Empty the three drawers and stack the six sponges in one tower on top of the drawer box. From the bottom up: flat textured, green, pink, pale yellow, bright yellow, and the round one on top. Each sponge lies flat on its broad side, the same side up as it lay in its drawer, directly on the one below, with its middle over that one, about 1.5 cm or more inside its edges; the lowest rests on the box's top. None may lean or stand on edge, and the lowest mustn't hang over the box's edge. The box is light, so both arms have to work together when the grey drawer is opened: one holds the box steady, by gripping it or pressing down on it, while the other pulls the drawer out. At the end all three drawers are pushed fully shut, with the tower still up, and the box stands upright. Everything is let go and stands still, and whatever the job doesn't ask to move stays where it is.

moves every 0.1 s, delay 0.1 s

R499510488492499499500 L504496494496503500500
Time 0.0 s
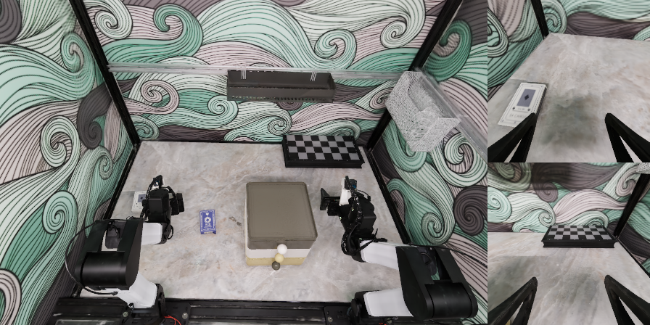C549 R585685387496524597600499505093 L426705384478553582597502525093

R498521477483499499500 L508492488491506500500
R497519467480498498500 L512477488492508501500
R497517463480498498500 L514462492494509501500
R496519460479497498500 L515455494496510501500
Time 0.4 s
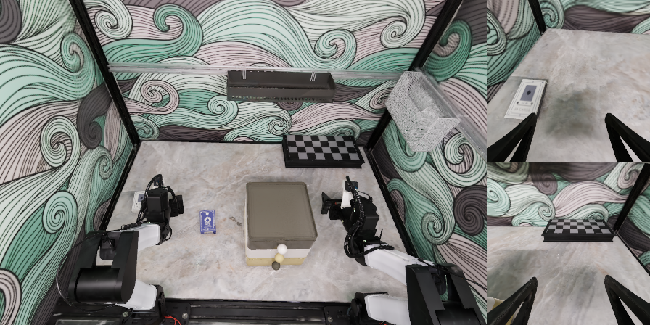C549 R585686381496533594600498505093 L427702381481557580598503522093

R496522467481498498500 L513467494495509501500
R496517467482498498493 L514471490493510501500
R495509467484497498493 L516472488491510501500
R496497465487497498500 L518462487491512501500
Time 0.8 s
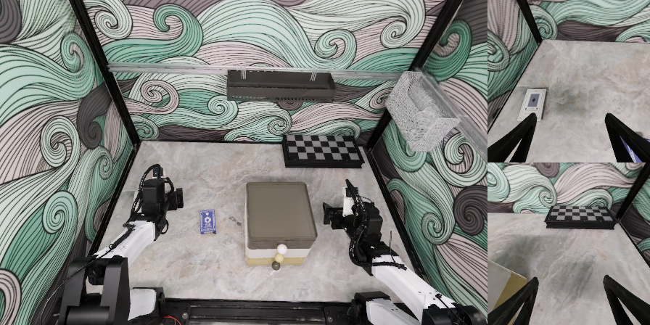C549 R584688373494544590600498507090 L430690380486558580599504515093

R497492474491498498500 L515465490494510501500
R497490472490498498500 L518470485491511501500
R496491468488498498500 L522476478487513502500
R497486463489499498500 L525473475485514502500
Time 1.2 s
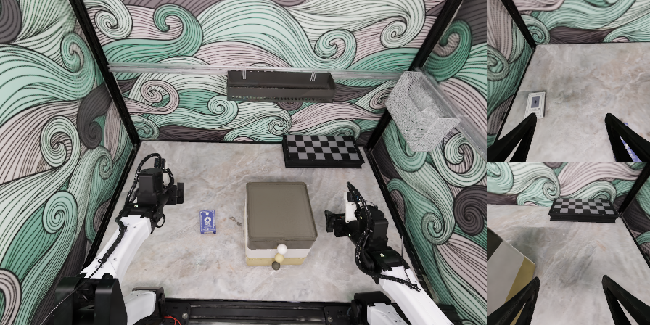C549 R582685363492552585599498510086 L435679378493563577600506504093

R499476455489500497494 L533464471484516502500
R502474446486502497494 L539462466482517503500
R505469443487504497494 L550463468483519503500
R508468442488507497500 L555468473485518503500
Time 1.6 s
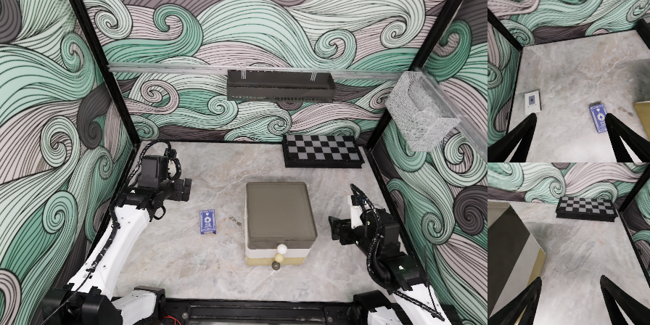C549 R580673351490556582599497514080 L446665373504571570599507487093

R510479453490509497500 L551482478486515502494
R513488463492511497500 L544491482488511502494
R517491472495514498500 L537494485491508502500
R518491480498513498500 L525495490494504501500
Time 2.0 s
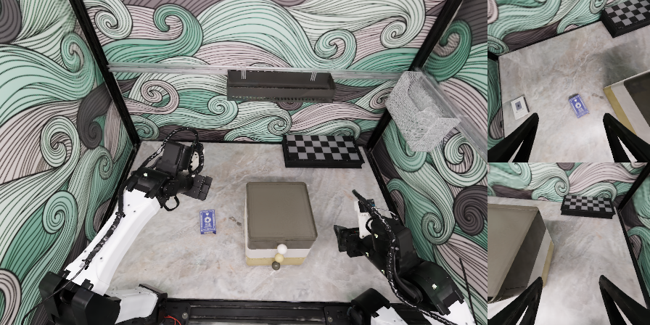C549 R577664339489560579599498515078 L463657369516578561594506467087

R514488485501512500495 L526495492496504501500
R511488487502511501495 L530496493496505501500
R506486486502509501500 L537495494496506501500
R508487490503509501500 L531495495497505500500
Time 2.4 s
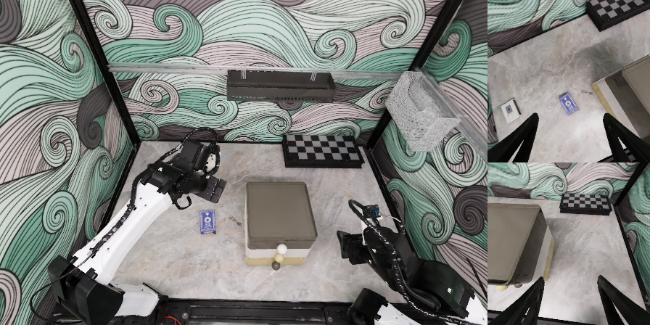C549 R576661333491561579599499513073 L476657366521582554590505457087

R509489492503509501500 L529496495496505501494
R508491492503509502500 L530497493496506501494
R502489490503506502500 L538498492495508501500
R503490494503506502500 L530499492496506501500
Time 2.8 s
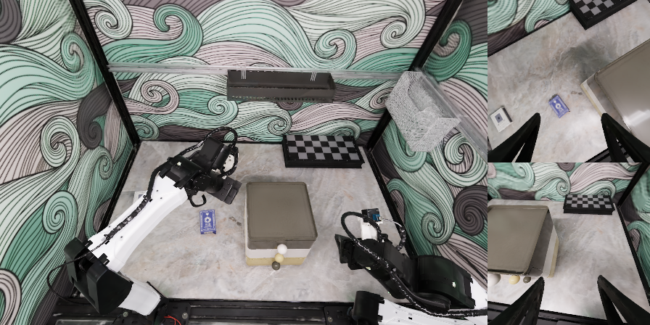C549 R574659329489561579599501513073 L486657365525584549587503450082

R503491495503507502495 L530499492495506501500
R501491494503507503495 L532498492495506501500
R492490491503503503500 L540497492494508501500
R497491495504504502500 L532499492495507501500
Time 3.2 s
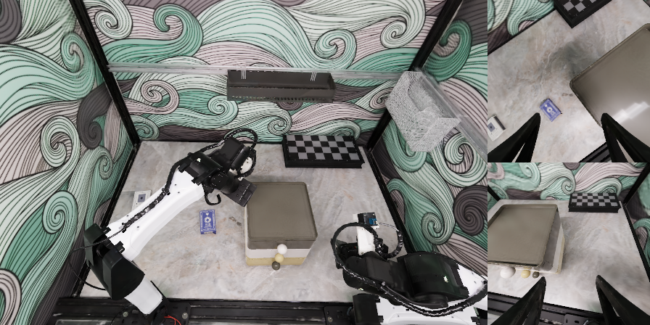C549 R569658326486561578599504515068 L497658363527586543582503443082

R496493495504504504494 L531499492495507500494
R491492493504502505494 L532499493496507500495
R482493490505500506500 L541496494497508499500
R485493494505500504500 L536497494497507500500
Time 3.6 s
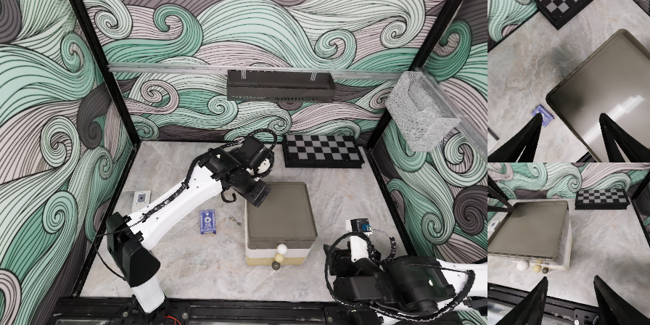C549 R562659321480561577598509518063 L511658362531588537576501434077

R482496494507501502493 L520499494497504500500
R477498494509502501493 L504499496
R469501491511501499500 L498498496
R474500494510501499500 L498497497
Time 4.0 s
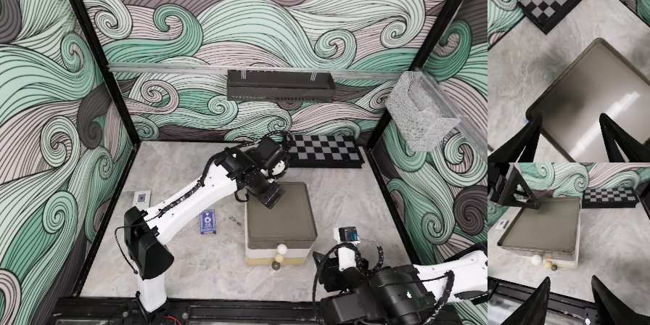C549 R555660317478560577598511519056 L519658361533588534571500430077

R474502496511502501494 L498497498
R472503498513502502494 L498497498
R469505498514501501500 L499496498
R474504499513501500500 L499496499
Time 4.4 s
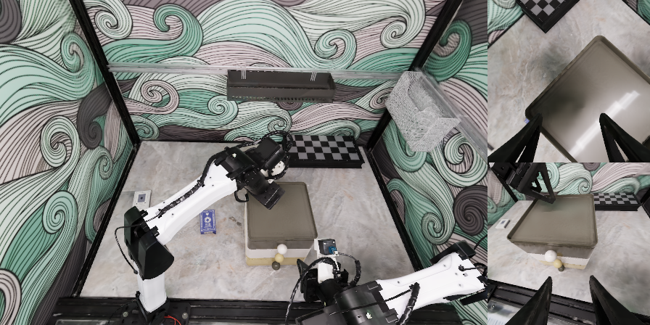C549 R543665313481554582598506519051 L519659360533589533572500430077

R479502500511501501493 L500497500
R483500501511500500493
R485500501510500499500
R487498501510500498500
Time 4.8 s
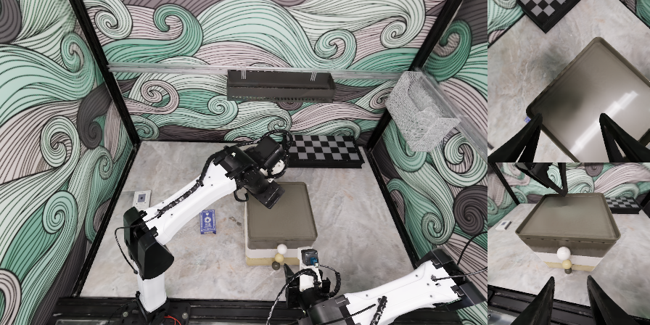C549 R535669312483549585598504517044 L519658360533588533572499430077

R490496501509500498500
R491494501508499499500
R492492501508499499500
R492491501508499499500
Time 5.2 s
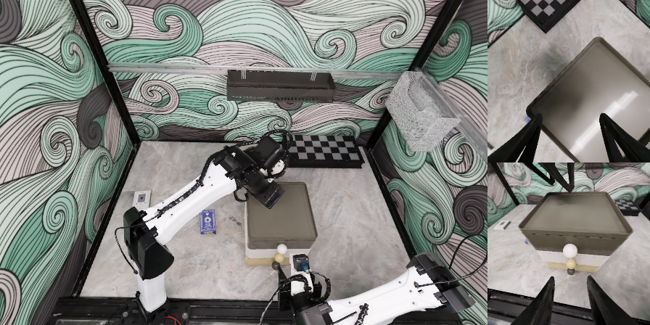C549 R532672312485547587599502516044 L519658360533588533572499430077

R492492501508499498500
R493493501507499498500
R495491501506498498500
R497489502506498499500
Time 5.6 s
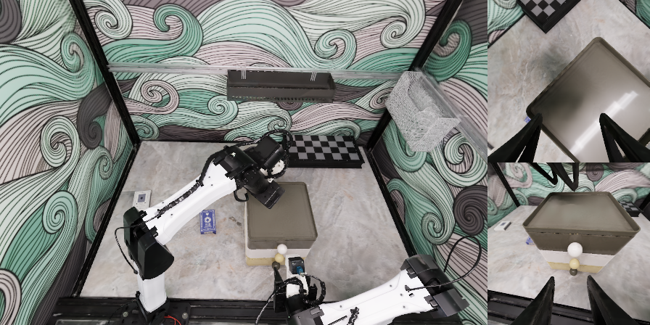C549 R529673311485545588599501516044 L519657360533588533572499430077

R499488502506498498500
R500488502506498498500
R500489502506498498500
R500489502506499497500
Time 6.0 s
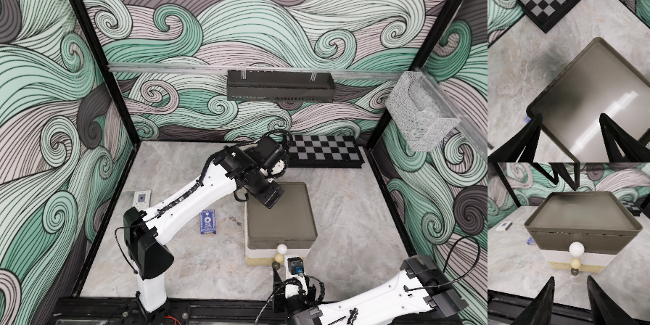C549 R529673311484544588599502516044 L519657360533588533572499430077

R501490503505499497500
R502493502504499497500
R503496502503500497500
R503498501
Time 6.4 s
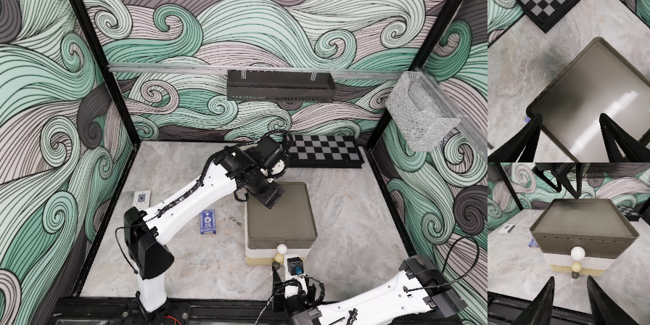C549 R528671311484541590598501517044 L519658360533588533572499430077

hold
hold
hold
hold
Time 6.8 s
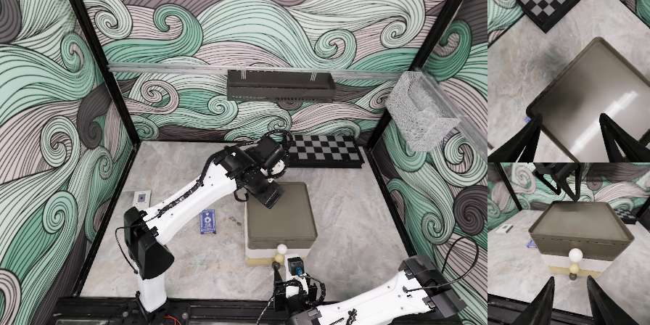C549 R529670312485540591599499517044 L519658360533588533572499430077

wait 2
R488506508499494501500 L504507499501498498500
R476511516499489502500 L509515499503495497500
R481512527500489502500 L508521496502496498500
R487507534501491503500 L504518493502498498500
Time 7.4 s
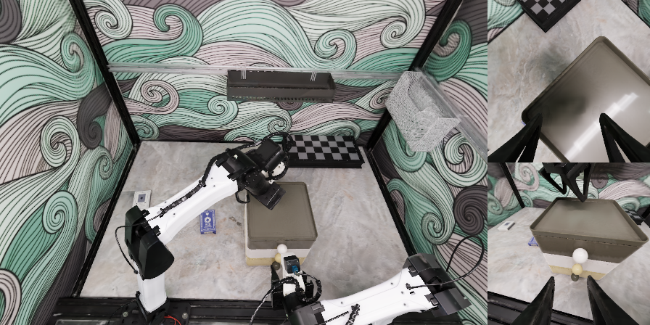C549 R527673314481541589598498522044 L520662361532589533573498432077

R497505532501496502500 L500510493502499498500
R505505529501501502500 L495511493501500500500
R502504517 L495511492
R499504507 L495511492
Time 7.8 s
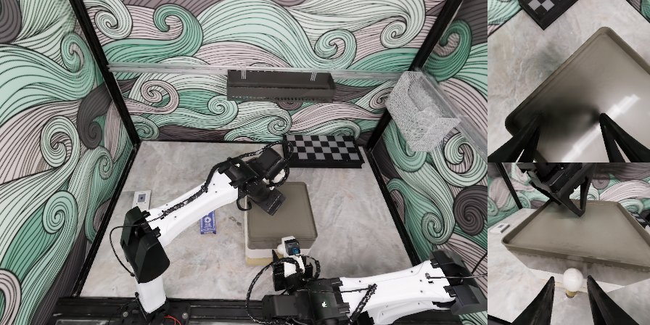C549 R529675325481539590598497522044 L521666360534587535574498433077

R496502502498498503500 L495511492498500503500
R497502502498499503500 L495511492498500503500
R498502502498499504500 L495511492498500503500
R499502502498499504500 L494511492497500503500
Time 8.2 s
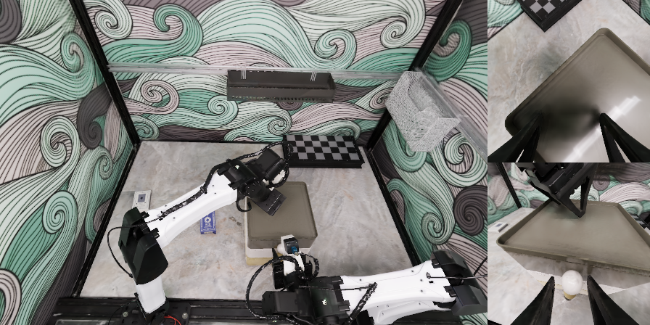C549 R529675326481539590597495523044 L521666360535586536574499433077

R499502502498500503479 L494510492497500504500
R499502502498500502479 L495510492496500504500
R498502500499500501489 L495510493496500504500
R498502499499500501495 L496509493497501504500
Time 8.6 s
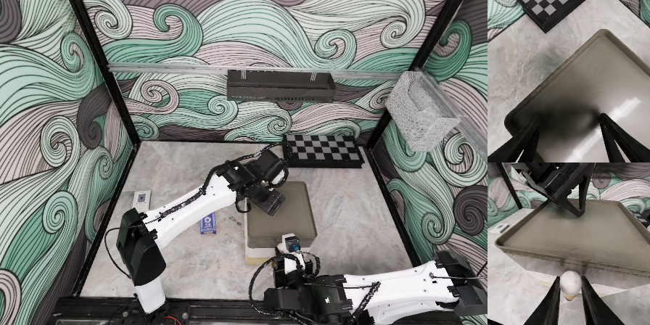C549 R529676327480540590597498523028 L521666360535586537574499433077

R498501499499500501495 L496509493497501503500
R498501499499500501495 L496509493497501503500
R498501499499500501505 L496509493497501504500
R498501499 L496509494496501504500
R508503489498502500500 L496509494496501504500
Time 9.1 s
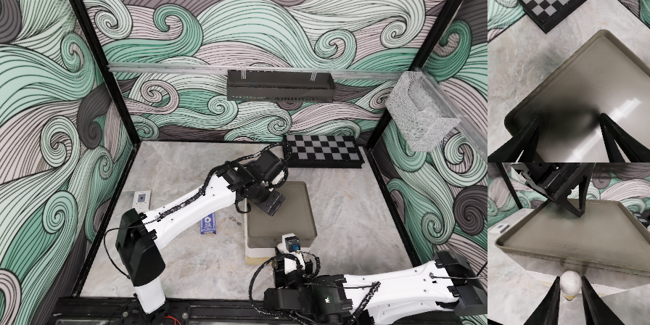C549 R529676327480540590597498523028 L521666360535586538575499433077

R518505479497505499500 L496509494496501504500
R519507470492506497500 L496509493496501504500
R520509466487506495500 L496509494496501504500
R520509462482506493500 L496509494496501504500
